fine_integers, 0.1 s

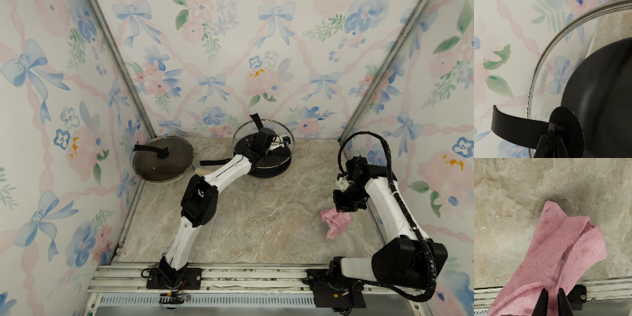R 216 -333 161, -1 0 -100, -12 -99 0, 9. L 536 -60 230, 88 -26 -39, -45 -26 -85, 6. Camera -118 78 882, 63 -1 -77, 1 -100 1
21593,-33335,16122,-31352,1878,80,855,53647,-5991,22950,-16962,15293,-13656,641

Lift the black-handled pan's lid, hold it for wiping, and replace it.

21591,-33335,16120,-31352,1878,81,0,53958,-6299,22524,-16964,15277,-13693,0
